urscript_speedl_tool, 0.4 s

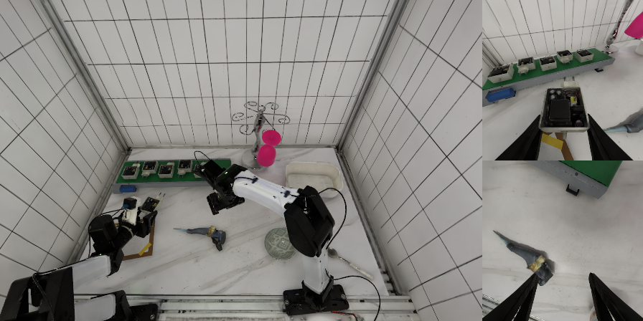R -76 734 445, -14 96 25, 90 1 44, 73. L -370 753 429, 30 35 89, 95 1 -32, 59. Camera 860, -2 74 67, 100 2 0

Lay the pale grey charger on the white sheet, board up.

speedl(in_tool([-0.051, -0.073, 0.033, 0.34, 0.23, -0.73]), a=5) # right
rq_move(60) # right
speedl(in_tool([-0.113, -0.111, -0.122, -0.03, 0.02, 0.01]), a=5) # left
rq_move(133) # left
